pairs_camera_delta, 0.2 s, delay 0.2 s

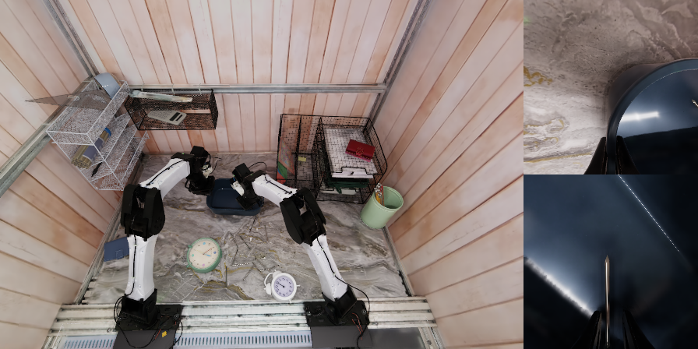R -61 130 1011, -15 44 88, 72 -56 41, 19. L -229 82 1003, 19 54 82, 98 -8 -18, 6. Camera 882, -1 -63 -77

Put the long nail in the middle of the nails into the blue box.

R: position x=+7 y=-46 z=-79 rotation rx=-1.0 ry=+0.9 rz=-0.5 grip=+1 | L: position x=-1 y=+1 z=+4 rotation rx=+0.1 ry=-1.2 rz=+0.0 grip=-6
